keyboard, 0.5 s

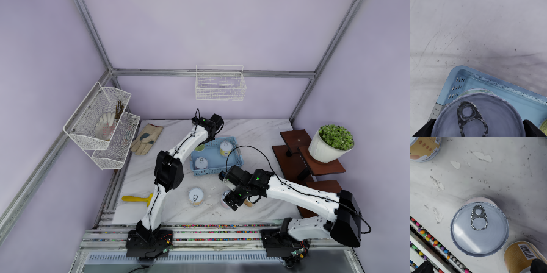R 142 773 281, -20 97 17, 65 0 76, 87. L -26 740 582, -28 84 46, 88 3 48, 75. Camera 892, 1 77 63, 100 -1 0

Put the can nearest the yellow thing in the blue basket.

R> a1 s1 L> d1 f57 s7 q1 x14
